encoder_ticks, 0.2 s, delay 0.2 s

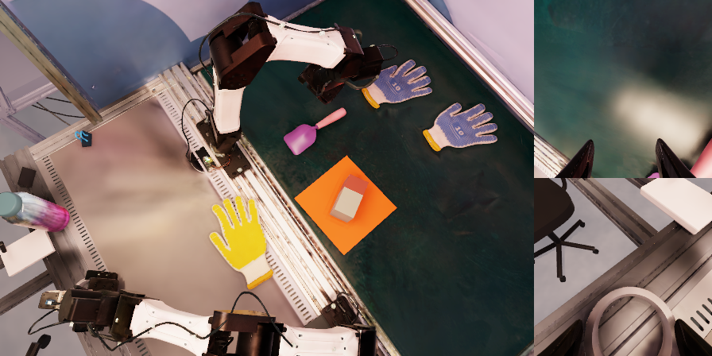R joints 139 147 119 -16 -1 -2, -489 139 36, -55 48 -69, 64 76 1, 86. L joints -15 99 70 -66 -23 -36, 290 286 81, 3 41 -91, 33 -87 -37, 59. Camera -103 -73 898, 16 24 -96, 83 -56 0
3632,3718,3397,1871,2034,2024,86,1878,3178,2844,1298,1786,1634,59

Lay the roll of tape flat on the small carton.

3633,3717,3400,1833,2031,2032,72,1880,3117,2655,1411,1554,1457,59
